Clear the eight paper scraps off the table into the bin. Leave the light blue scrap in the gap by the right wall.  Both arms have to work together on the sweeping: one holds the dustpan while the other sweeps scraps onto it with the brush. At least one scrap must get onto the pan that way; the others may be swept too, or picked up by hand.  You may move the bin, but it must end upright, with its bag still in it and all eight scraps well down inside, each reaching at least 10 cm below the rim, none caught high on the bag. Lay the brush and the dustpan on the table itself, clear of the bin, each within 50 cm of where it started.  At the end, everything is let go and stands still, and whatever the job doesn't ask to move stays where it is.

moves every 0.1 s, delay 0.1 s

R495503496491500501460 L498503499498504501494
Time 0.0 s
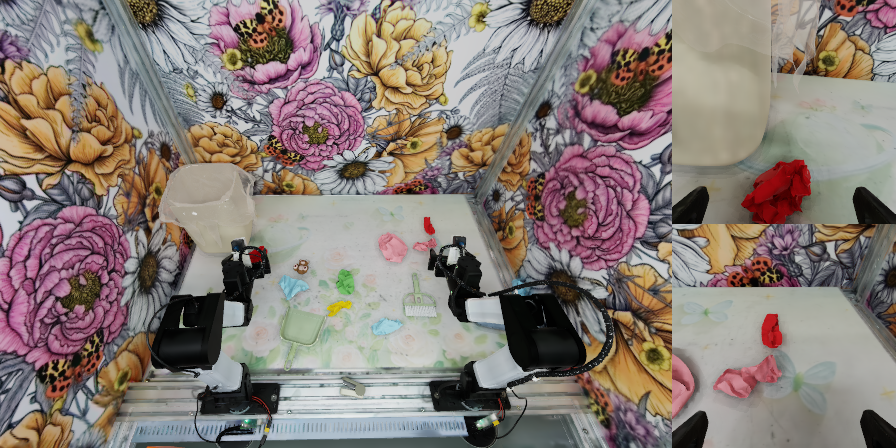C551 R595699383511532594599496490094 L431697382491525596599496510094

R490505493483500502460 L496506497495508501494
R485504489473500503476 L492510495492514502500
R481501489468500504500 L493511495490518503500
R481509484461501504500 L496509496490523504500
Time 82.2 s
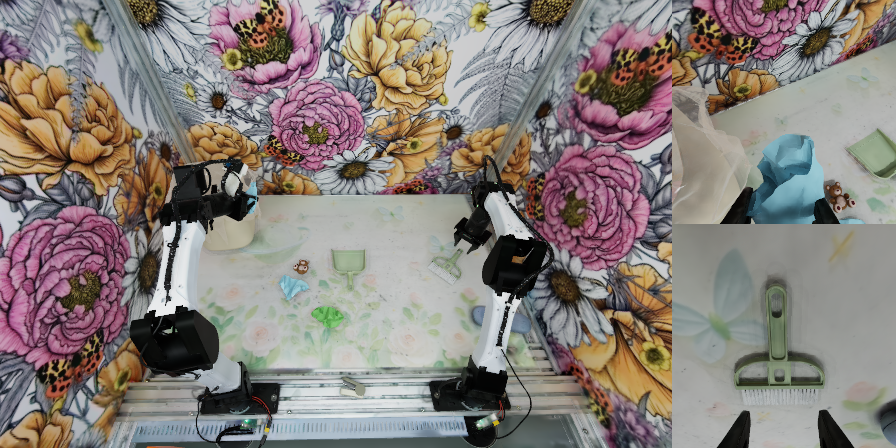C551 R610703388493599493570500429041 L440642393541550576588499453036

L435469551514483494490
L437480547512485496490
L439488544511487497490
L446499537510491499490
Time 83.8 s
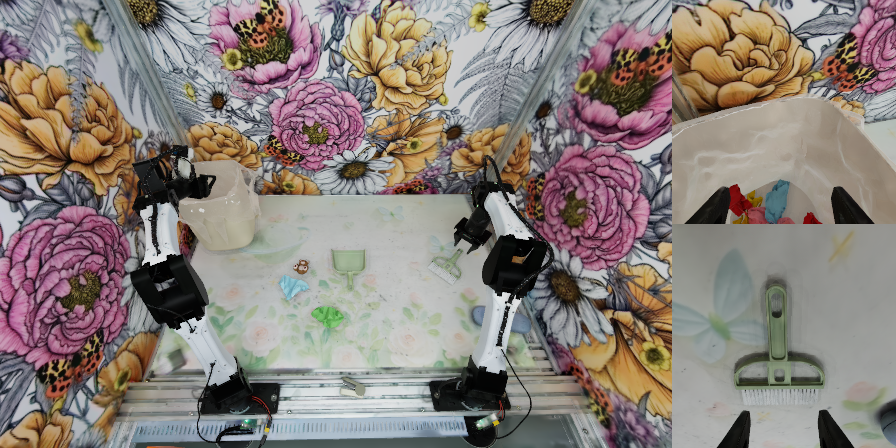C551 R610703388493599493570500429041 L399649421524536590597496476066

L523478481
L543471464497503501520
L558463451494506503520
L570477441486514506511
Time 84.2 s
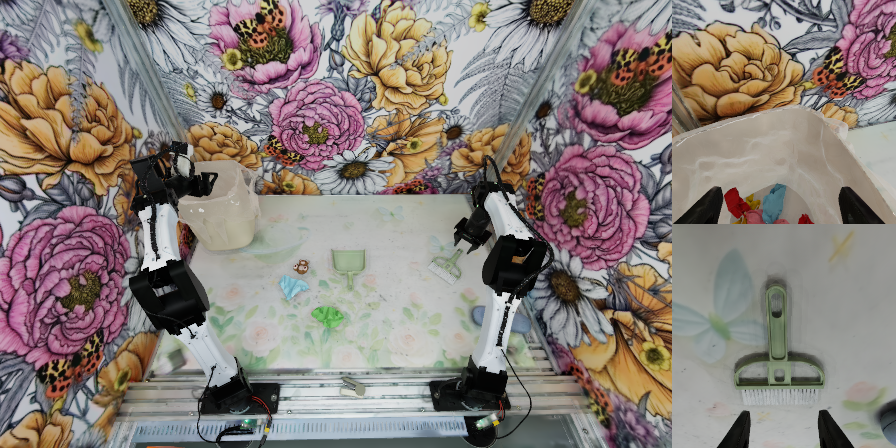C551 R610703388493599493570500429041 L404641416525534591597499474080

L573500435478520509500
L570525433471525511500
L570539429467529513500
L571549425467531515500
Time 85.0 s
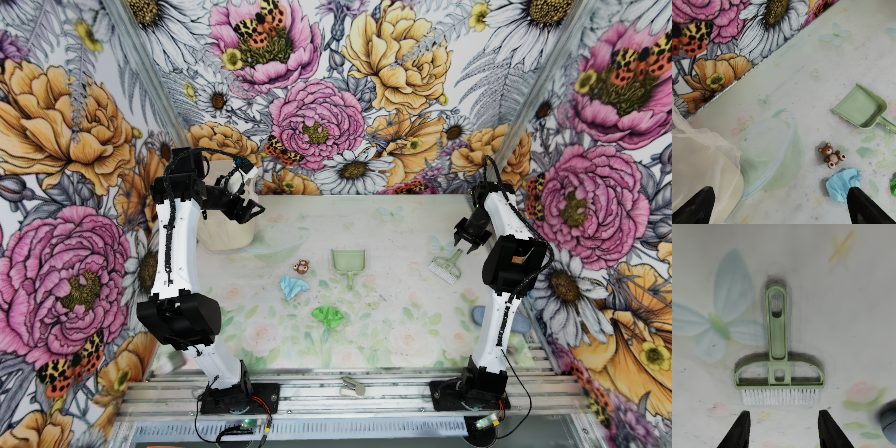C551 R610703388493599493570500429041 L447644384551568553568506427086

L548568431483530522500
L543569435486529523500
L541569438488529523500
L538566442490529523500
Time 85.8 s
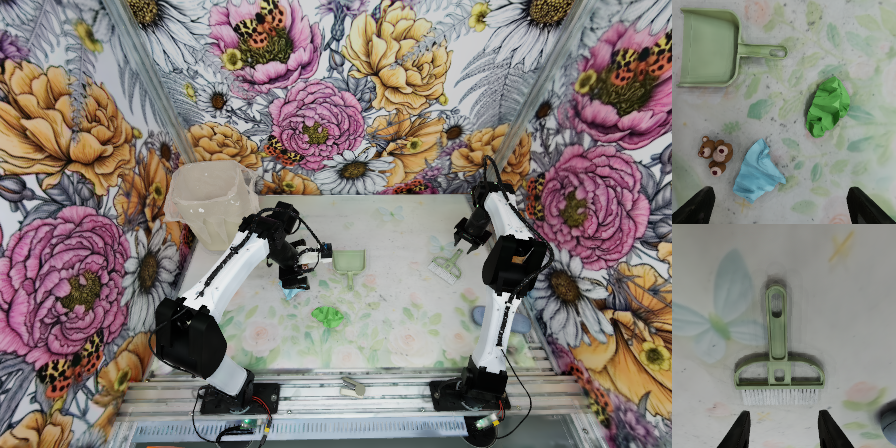C551 R610703388493599493570500429041 L483682349538592504506503400086

L519570462495512515500
L512571470495505511500
L509568474496500508500
L503547483497498506500
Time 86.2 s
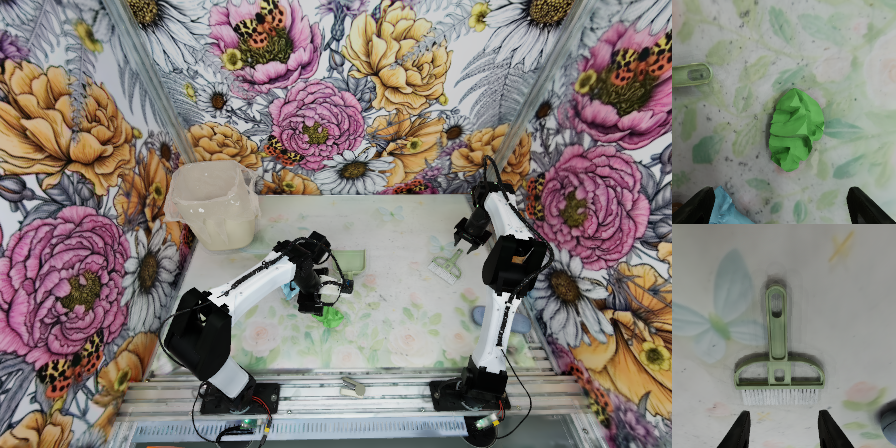C551 R610703388493599493570500429041 L493701338530595497488501401086

L497528489497497505500
L493515493497496506500
L489513489495497507500
L486514486494497508500
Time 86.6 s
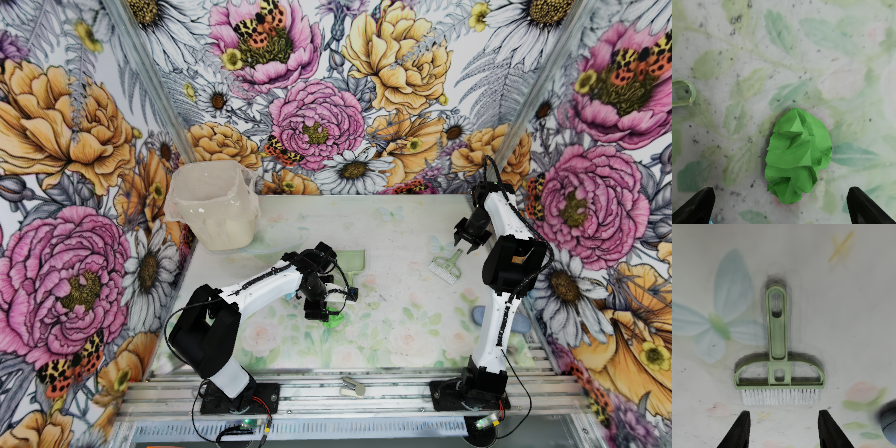C551 R610703388493599493570500429041 L496707338532595500488504401086

L486514484493498508500
L486514484493498508500
L489511486494499507500
L493506490496500505500
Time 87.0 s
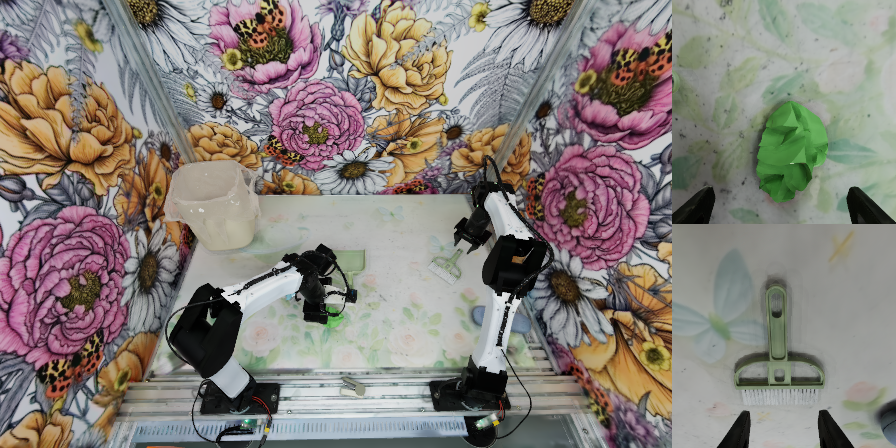C551 R610703388493599493570500429041 L494709336528596498490501400086

L496502494498500502500
L498501497
hold
hold
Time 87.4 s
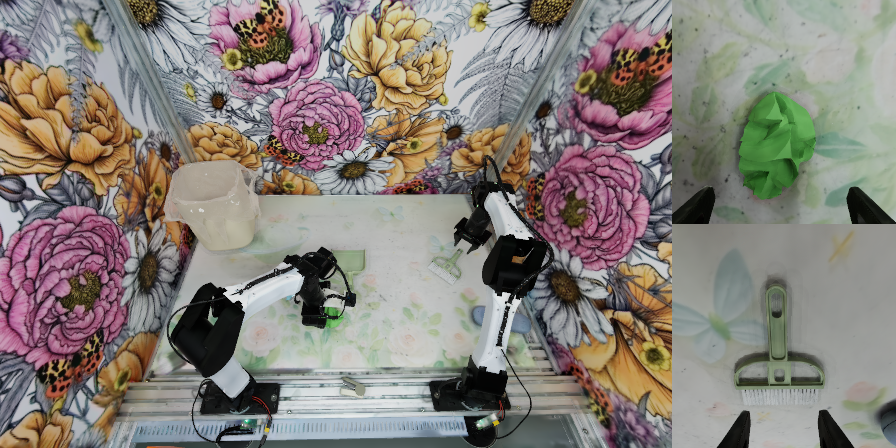C551 R610703388493599493570500429041 L493711334525597495491497400086

L501498502
L501498502
L501498502
L501498501
L501498501
L501498501
L501498501
L506510503501504499500
L510522504501507499500
L512529505500508500500
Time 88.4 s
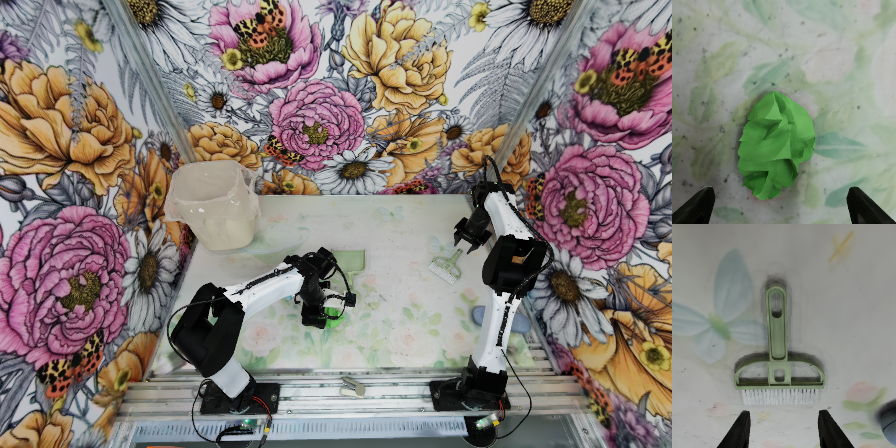C551 R610703388493599493570500429041 L493711335525597495490498401086

L512531502499509500500
L511524501500507499500
L509517501501505498500
L507511500501503498500
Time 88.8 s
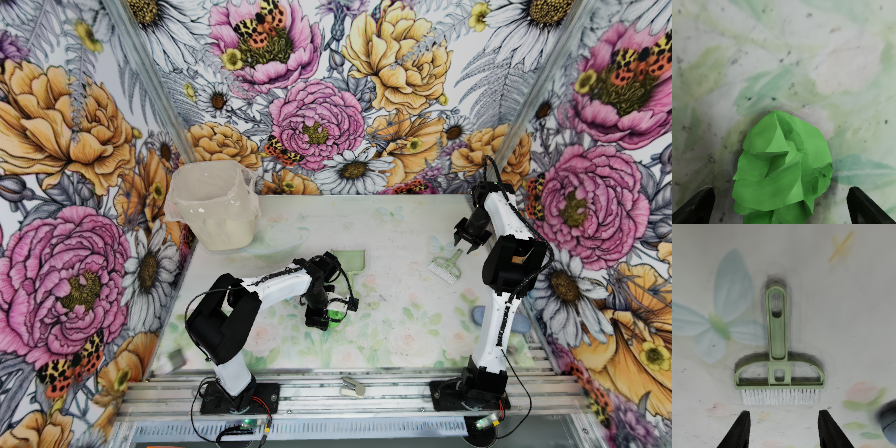C551 R610703388493599493570500429041 L495719335523597493485497401086

L505508499500503498500
L505506498
L504506498
L503506497
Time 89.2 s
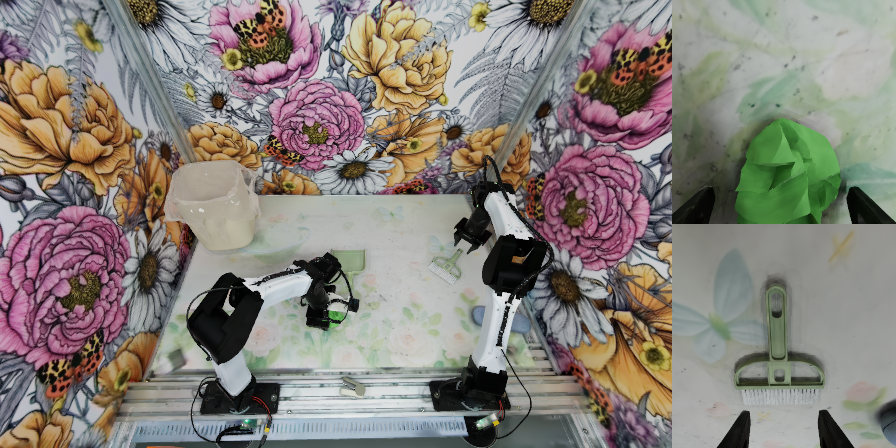C551 R610703388493599493570500429041 L496720336524597494484498401086

L503506497
L502505497499502500460
L502503498499501500460
L501501499500501500460
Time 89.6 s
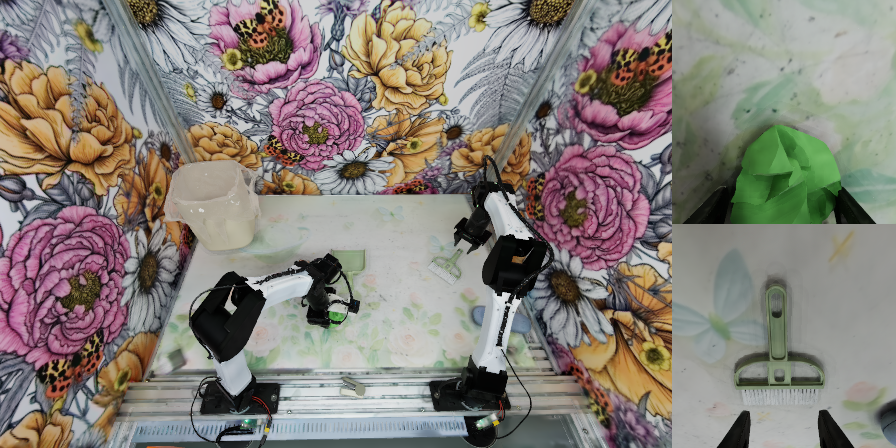C551 R610703388493599493570500429041 L496721336525597493482498402057

L500501498499500501460
L500501498499500501460
L499501498500500501460
L500500498500500500460
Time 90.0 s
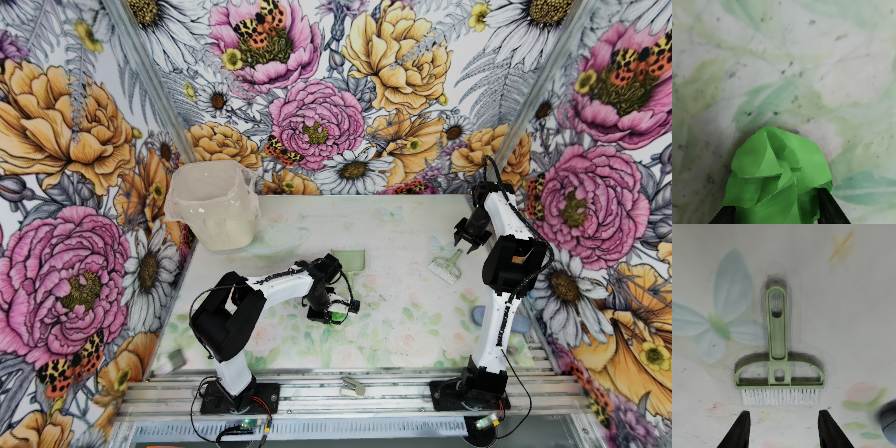C551 R610703388493599493570500429041 L497721336525597493482498402045

L498487499
L495473499
L494459501
L494447504
L497455507503499498490
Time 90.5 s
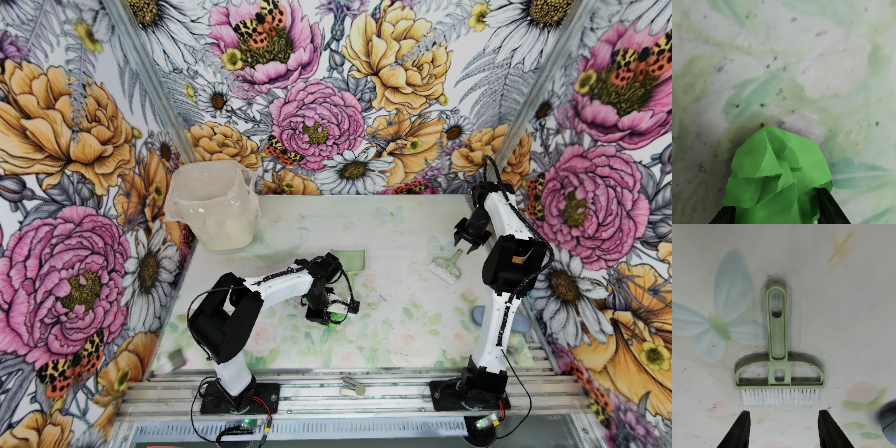C551 R610703388493599493570500429041 L496717334523597491481495402045

L497470504
L494485502
L495489502
L497488505
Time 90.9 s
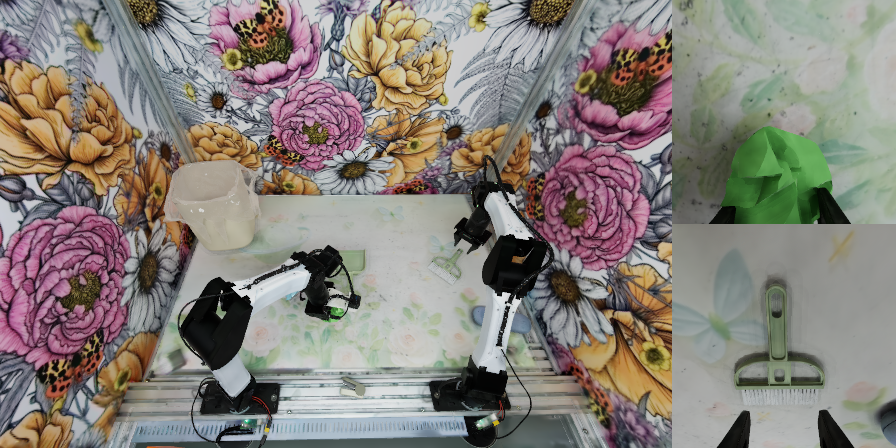C551 R610703388493599493570500429041 L496711334523597491481496402045

L498488507502499498490
L499488507503499498490
L501490507503499498490
L501494503
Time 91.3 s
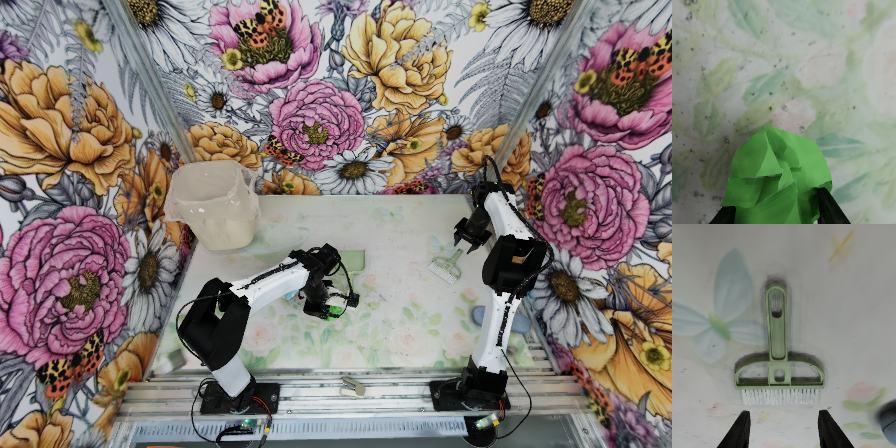C551 R610703388493599493570500429041 L495709335524597492481496402045

L501498502
hold
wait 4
L491486506
L482471511
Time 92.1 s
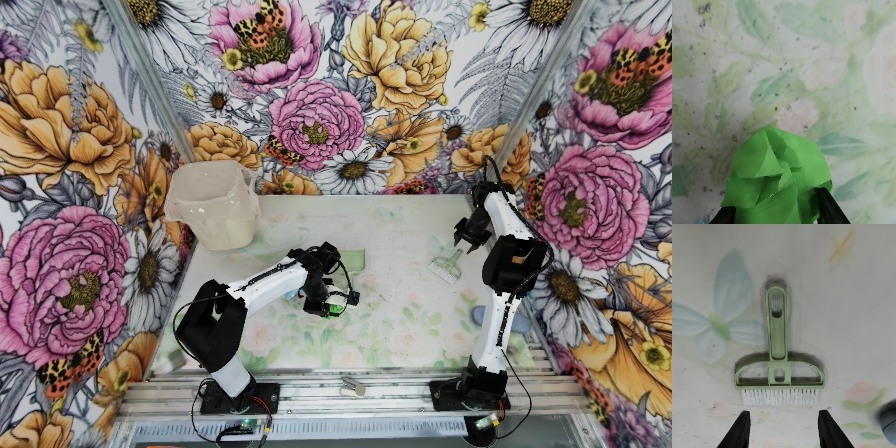C551 R610703388493599493570500429041 L495707336525597493481498402045

L470453522502494494490
L462443525503489489490
L457440527504483483490
L460440527505480479490
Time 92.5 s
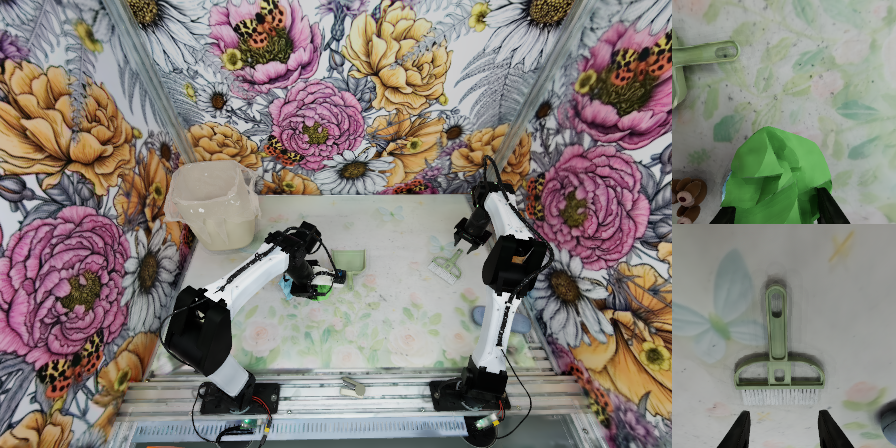C551 R610703388493599493570500429041 L485693346532595501493504400045

L464443529505479476490
L467443531506478474490
L469441534507477473490
L470439535508476471490
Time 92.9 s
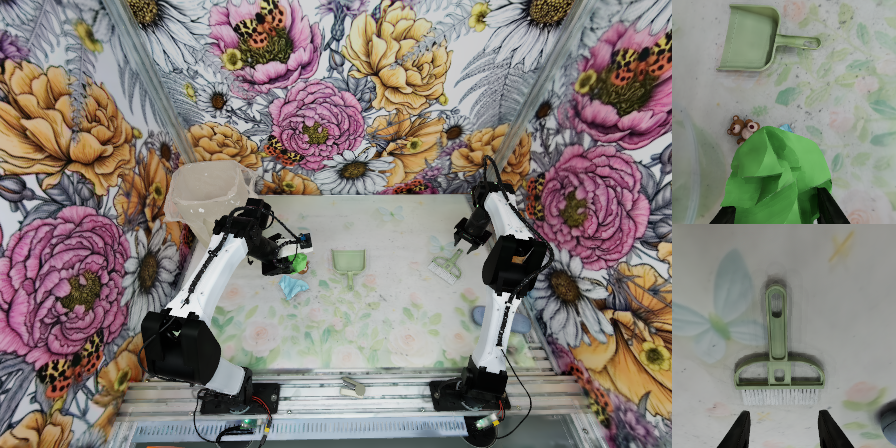C551 R610703388493599493570500429041 L469675358548585520522511403045

L471437536508476470490
L470435538509475470490
L468436543511474471490
L465439548511474472490
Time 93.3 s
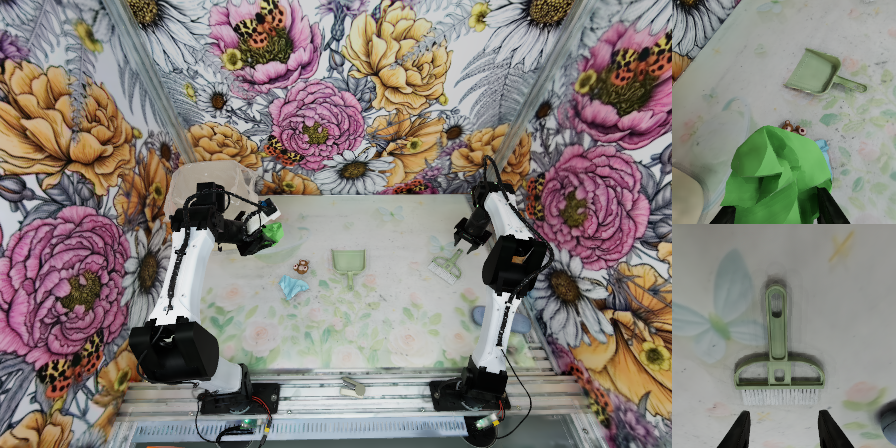C551 R610703388493599493570500429041 L455656369558569544553510416045

L460447554511473474490
L455452559511473476490
L449462563511473480490
L443467566511472484490
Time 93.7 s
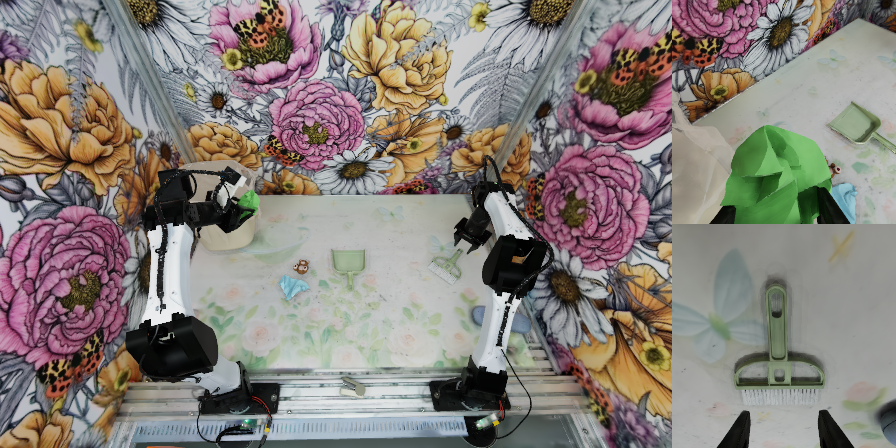C551 R610703388493599493570500429041 L441641383554551567577503437045

L439474568511472489490
L435479568511472494490
L436490563510475497490
L438499558509478498490
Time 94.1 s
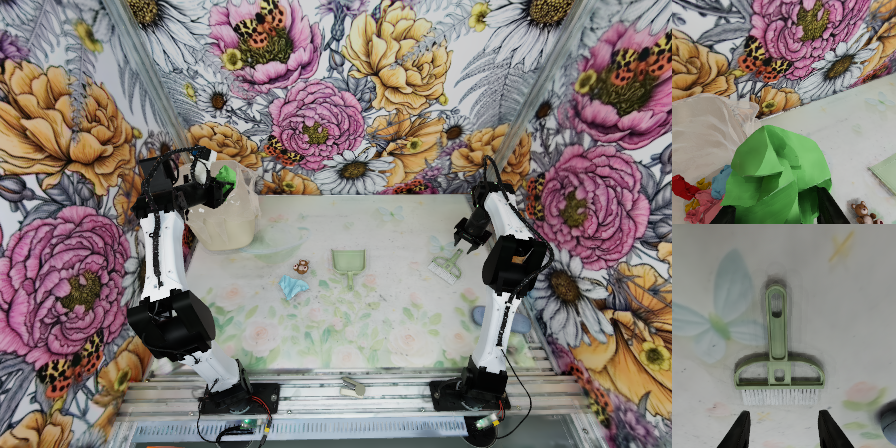C551 R610703388493599493570500429041 L423637401539542582591496459045

L444510549507484499490
L449516544507489500490
L455520538507493502490
L460521535507496502490
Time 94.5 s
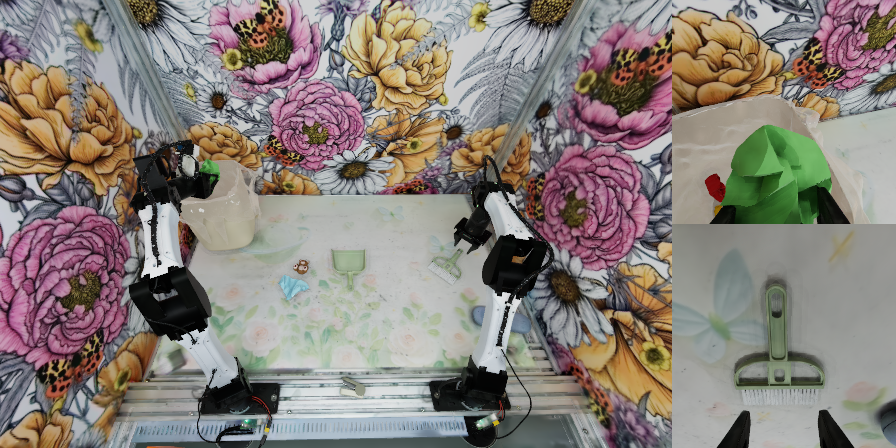C551 R610703388493599493570500429041 L407644413527540587596494473045

L473509526508498503490
L486498518508499503490
L495488511509501503533
L499484510509501503533
